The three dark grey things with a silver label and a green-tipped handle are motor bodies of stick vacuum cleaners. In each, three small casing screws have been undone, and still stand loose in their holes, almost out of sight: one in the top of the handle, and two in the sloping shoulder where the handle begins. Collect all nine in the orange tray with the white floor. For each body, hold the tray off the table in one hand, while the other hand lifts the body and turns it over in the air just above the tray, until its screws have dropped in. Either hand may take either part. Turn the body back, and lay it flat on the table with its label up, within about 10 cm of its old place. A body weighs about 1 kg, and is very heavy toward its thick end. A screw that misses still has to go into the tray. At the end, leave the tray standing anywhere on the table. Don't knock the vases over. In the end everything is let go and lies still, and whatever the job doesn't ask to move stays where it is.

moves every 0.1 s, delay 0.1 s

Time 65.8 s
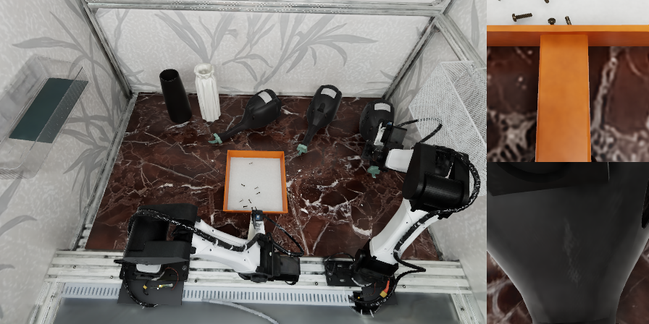C558 R624707394526571565594496467044 L509705309501579562600501498028

R476504511504486507490
R476503508503486507490
R478502505502487507490
R478501504502488507490
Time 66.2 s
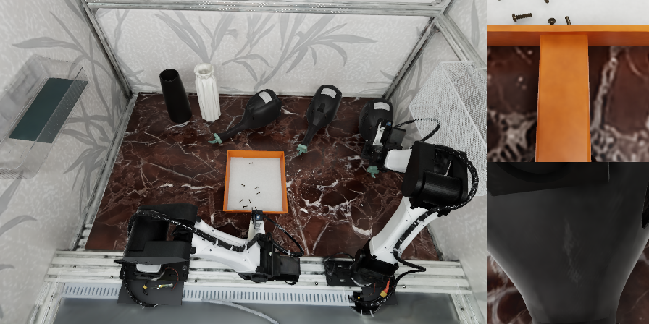C558 R624708395525570567595496469044 L509705309501579562600501498028

R479501504502489507490
R480501503501491507490
R483501502501492506490
R486501501501494505490
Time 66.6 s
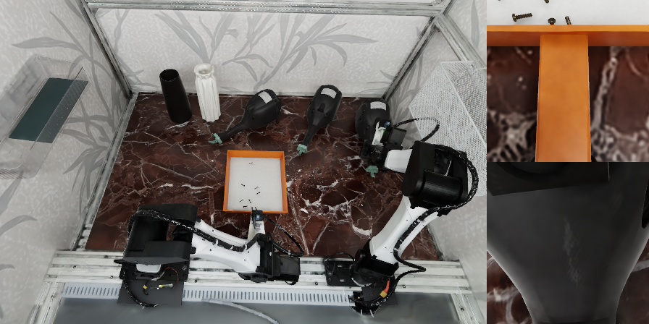C558 R621708397518569570597499475044 L509705309501579562600501498028

R490500500500496504490
R493500500500498503490
R496500499
hold
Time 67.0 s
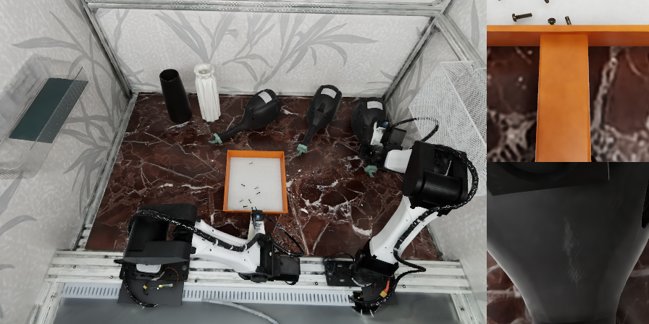C558 R619708397513569571598503479044 L509705309501579562600501498028

hold
hold
R500493499500501500540 L500494499499501500540
R501485499499502500540 L500488499499501500540
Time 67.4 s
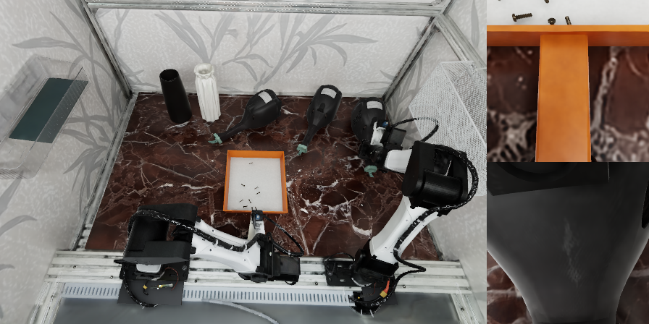C558 R618708397513569571598503479046 L509705308501579561600501498031

R500473493496502500540 L500469500500501500536
R503468483490504500510 L501450500501501500505
R498466467486504500505 L503431506507501498500
R489470453482503500500 L501422513513501498500
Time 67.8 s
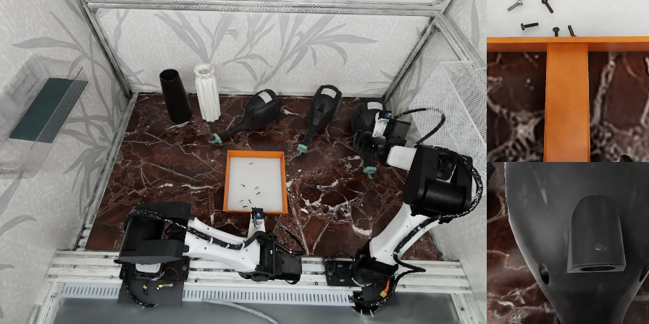C558 R616695400511564576598504483089 L509699308500580561600501498069

R484489440480501500500 L495441520520501501500
R485505434480500499500 L493460526526500503500
R494520440480501498500 L493477524524500503500
R498529448481502499500 L496483520521500502500
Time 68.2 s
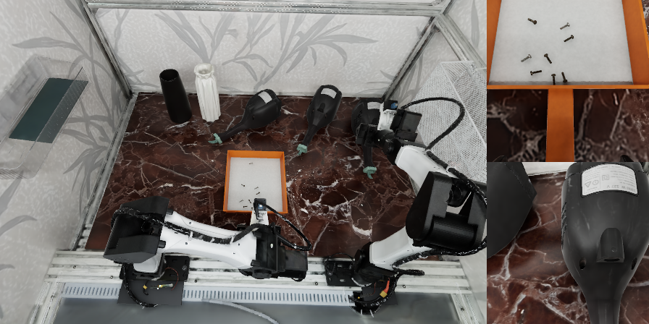C558 R608678389508564577599502488090 L510683313502569572600499498069

R502530463482503499500 L497489514516500502500
R505530471484504499500 L498492510512500501500
R506529475485504499500 L499494507509500501500
R507529476485504499500 L499494505507500501500
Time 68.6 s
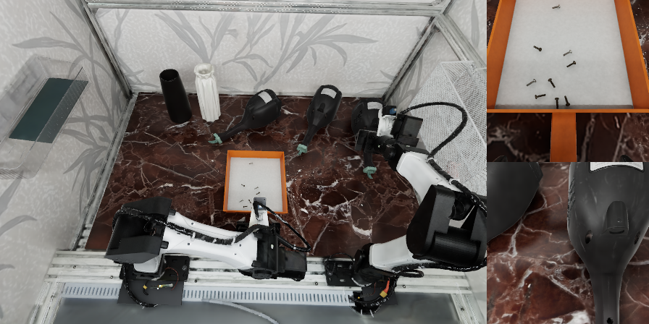C558 R607678386507566575599502489090 L510682315502564577600500498069

R507529477485504499500 L499495505506501501500
R508528477486505499500 L499495504506501501500
R508526478487505499500 L499496503505501501500
R507522482489504499500 L500497502504500500500
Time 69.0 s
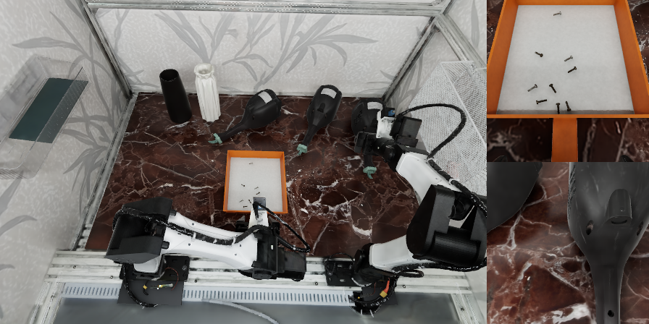C558 R607682383508570571599501488090 L509681316502560580600500498069

R504514487492503500500 L500498502
R502508493495501500500
R502505496497501500500
R501503498
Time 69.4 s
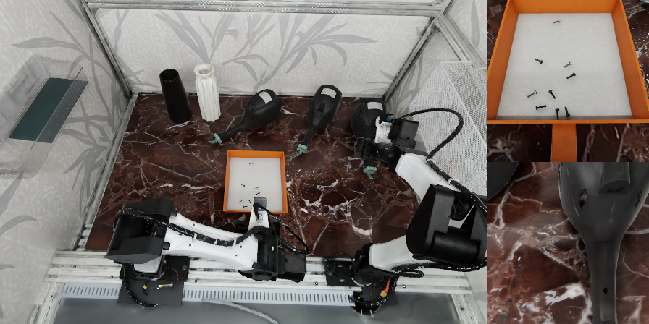C558 R607685380509574566599500486090 L510681316502558581600500498069

hold
hold
hold
hold
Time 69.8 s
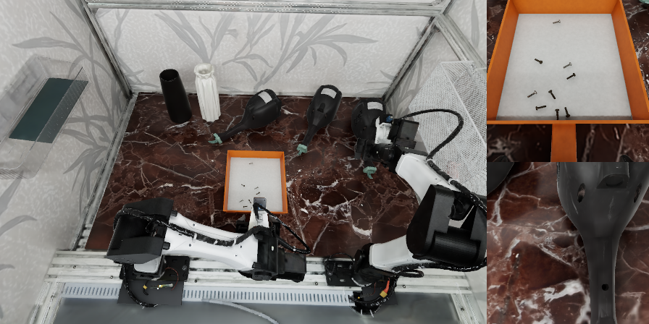C558 R607685380510574566599500486090 L510681316502558581600500498069

hold
hold
hold
hold
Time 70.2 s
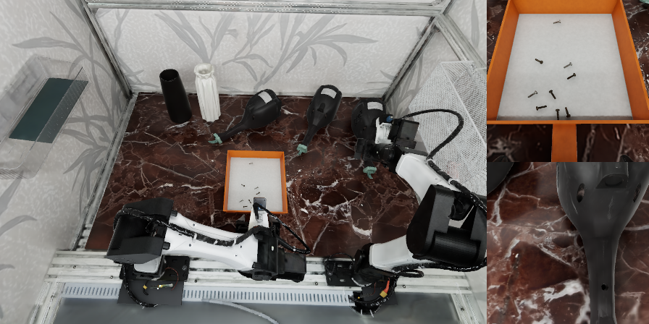C558 R607685380510574566599500486090 L509681316502558581600500498069

hold
hold
hold
hold
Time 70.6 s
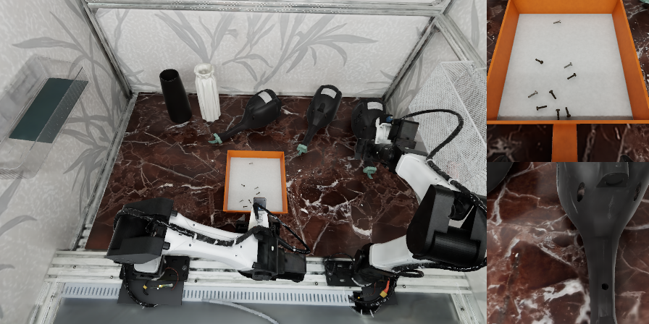C558 R607685380510575566599500486090 L509681316502558581600500498069

hold
hold
hold
hold
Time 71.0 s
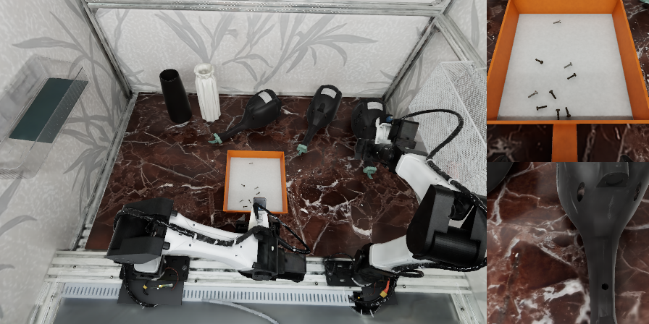C558 R607685380510575566599500486090 L509681316502558581600500498069

done
